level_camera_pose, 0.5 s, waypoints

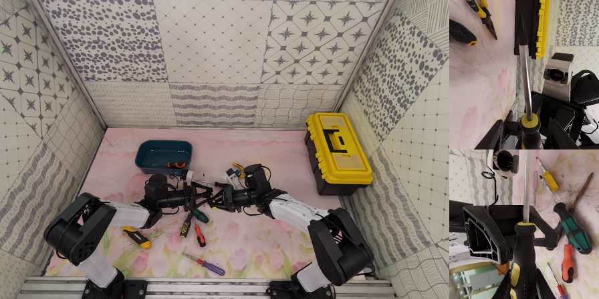R -31 758 370, -93 37 1, 37 92 8, 24. L -49 765 407, 96 15 23, 15 -99 5, 50. Camera 902, 1 78 63, 100 -1 0
R492690343407537501537592508024 L488691352596515523515401505050

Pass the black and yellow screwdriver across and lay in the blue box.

R492690343407538501538592507011 L489691354596515525514401505046
